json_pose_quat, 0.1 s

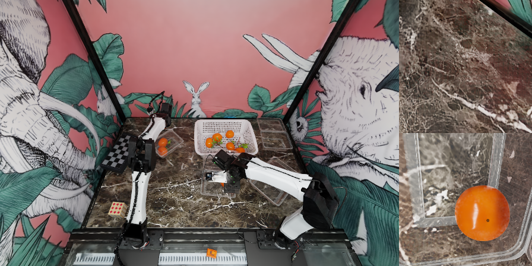R 224 -95 106, 20 -2 -98, 98 -6 20, 80. L 593 317 91, 48 48 -73, 69 -72 -2, 79. Camera -122 61 882, 64 -1 -77, 0 -100 1
{"right": {"position": [0.224, -0.095, 0.106], "rotation": [0.077, 0.726, 0.680, 0.064], "gripper": 0.080}, "left": {"position": [0.593, 0.317, 0.091], "rotation": [0.144, -0.864, -0.345, -0.338], "gripper": 0.079}}

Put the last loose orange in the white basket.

{"right": {"position": [0.227, -0.090, 0.103], "rotation": [0.076, 0.736, 0.669, 0.068], "gripper": 0.071}, "left": {"rotation": [0.143, -0.864, -0.345, -0.338], "gripper": 0.080}}
